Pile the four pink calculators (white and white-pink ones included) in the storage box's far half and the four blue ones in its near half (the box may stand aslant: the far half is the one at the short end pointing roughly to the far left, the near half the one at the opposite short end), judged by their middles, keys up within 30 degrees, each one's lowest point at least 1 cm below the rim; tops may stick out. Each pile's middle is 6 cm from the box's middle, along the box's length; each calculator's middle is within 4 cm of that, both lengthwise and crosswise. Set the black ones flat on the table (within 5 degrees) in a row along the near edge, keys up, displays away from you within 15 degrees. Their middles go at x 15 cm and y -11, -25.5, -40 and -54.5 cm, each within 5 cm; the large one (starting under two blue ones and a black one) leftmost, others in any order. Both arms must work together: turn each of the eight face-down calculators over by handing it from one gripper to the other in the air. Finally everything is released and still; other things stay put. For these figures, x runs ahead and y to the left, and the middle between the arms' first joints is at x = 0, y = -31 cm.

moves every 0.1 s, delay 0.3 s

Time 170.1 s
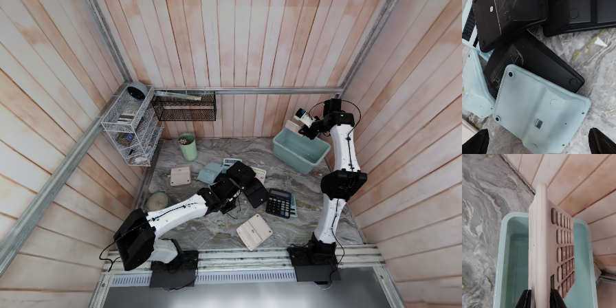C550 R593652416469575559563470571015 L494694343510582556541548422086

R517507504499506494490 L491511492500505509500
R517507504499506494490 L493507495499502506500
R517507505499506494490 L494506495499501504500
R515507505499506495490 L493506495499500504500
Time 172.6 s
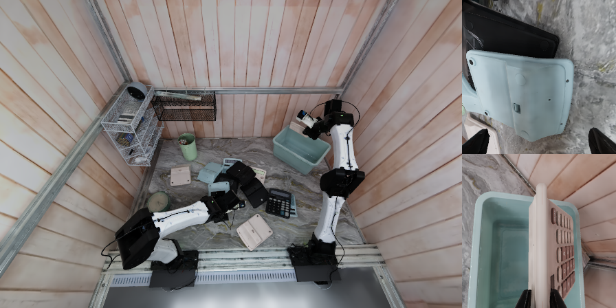C550 R600656419479578559564465568015 L489702337500584555512554417086

R502498500502496498490 L512507510502504495500
R505506503502496498490 L511514512502504495500
R508513506502497497490 L506522510500504497500
R508524507502498497490 L501522508499503499500
R506526509504498497490 L500519507
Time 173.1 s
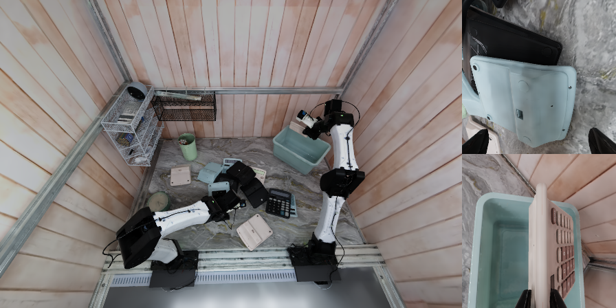C550 R600656419478578559563465569015 L491703338502583556512556418086

R503528509505498497490 L502514507
R503527511507499498490 L502512506
R502531513506499498490 L502512506
R501534515505499498490 L502512505
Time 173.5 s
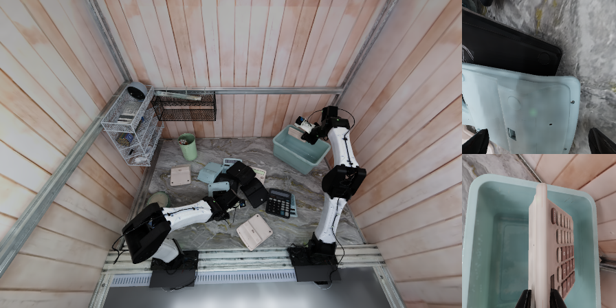C550 R601668420478580555562468571015 L491709341502583556512555417086

R499533517505499498490 L501512504499501499500
R498535518504499498490 L500512502
R498538515 L499509501
R497542512500499499490 L498508500498501500500
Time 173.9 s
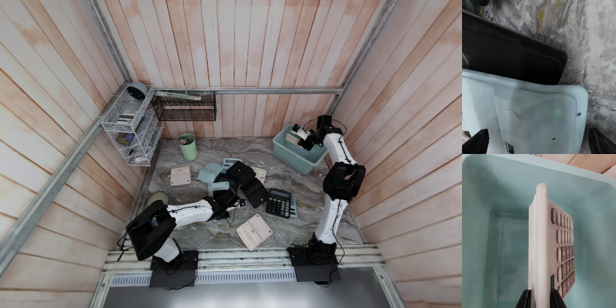C550 R601681422478580556562468571015 L491712343503583556512556418086

R496542507497499499490 L498506500
R495538504496499500490 L499506499
R495528501496499500525 L500504499
R495522500497499500525 L500504499
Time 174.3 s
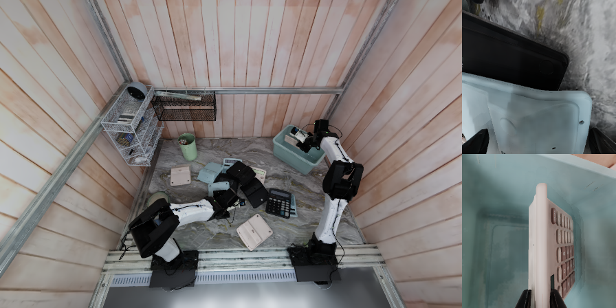C550 R602688425478578559562465570015 L491713344502583556512555418086

R496517496496499500520 L499504499
R497516491494499499500 L500504499
R498510482492499500500 L500504499
R499503475490499500500 L499504498
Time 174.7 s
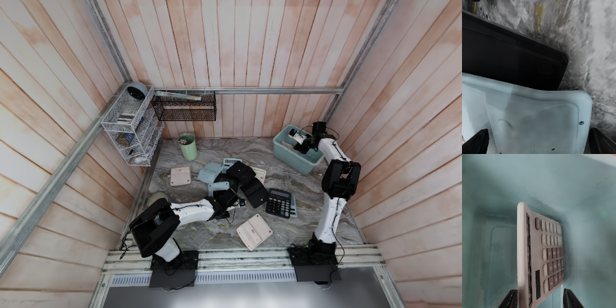C550 R601691426478577559562464570038 L491714344502583556512555417086

R501490470490499500500 L498504498
R503475469492499500500 L498503498
R503466478496499499500 L497503497
R505463487499500499500 L497503497
